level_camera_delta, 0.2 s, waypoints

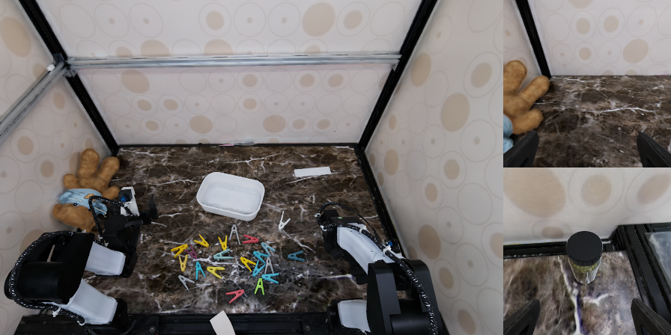R 366 777 277, 81 59 -8, -8 -2 -100, 88. L -389 745 488, -14 13 98, 99 9 13, 92. Camera 883, 0 77 64, 100 0 0

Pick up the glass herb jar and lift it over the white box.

R522520510501498491499 L500500500
